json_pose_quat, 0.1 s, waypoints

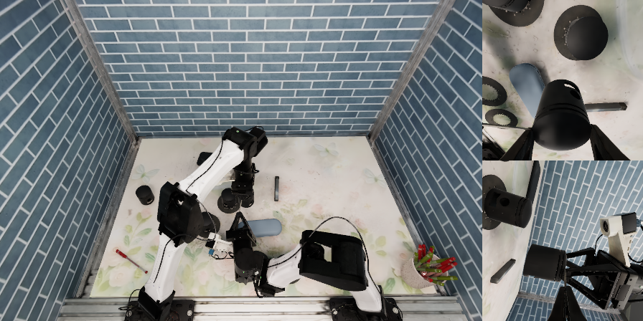R 251 65 146, 100 8 0, -3 33 94, 2. L 340 46 163, 0 -7 -100, 99 -13 1, 56. Camera -130 62 889, 64 0 -77, -1 -100 0
{"right": {"position": [0.251, 0.065, 0.146], "rotation": [0.560, 0.386, 0.593, 0.431], "gripper": 0.002}, "left": {"position": [0.340, 0.046, 0.163], "rotation": [0.025, 0.752, 0.658, -0.023], "gripper": 0.056}}

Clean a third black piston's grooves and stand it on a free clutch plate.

{"right": {"position": [0.254, 0.050, 0.150], "rotation": [0.569, 0.401, 0.581, 0.421], "gripper": 0.000}, "left": {"position": [0.338, 0.064, 0.162], "rotation": [-0.006, 0.748, 0.663, -0.003], "gripper": 0.015}}
